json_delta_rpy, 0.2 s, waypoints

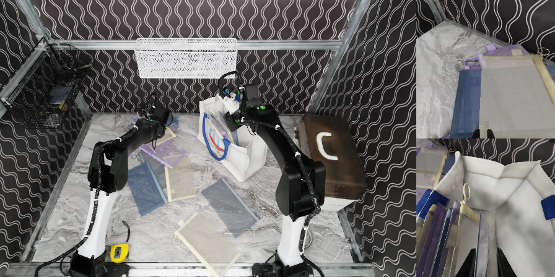R 508 -140 226, 63 33 -71, 58 -80 14, 25. L 573 227 49, 53 45 -72, 59 -80 -7, 10. Camera -129 -55 885, 63 0 -78, 0 -100 0

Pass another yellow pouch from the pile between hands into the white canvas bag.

{"right": {"position": {"x": -24.9, "y": -4.4, "z": 29.8}, "rotation": {"roll": 2.9, "pitch": -2.3, "yaw": 1.3}, "grip": 0.27}, "left": {"position": {"x": -34.5, "y": -22.0, "z": 61.4}, "rotation": {"roll": 0.3, "pitch": -7.7, "yaw": -6.6}, "grip": 0.00}}
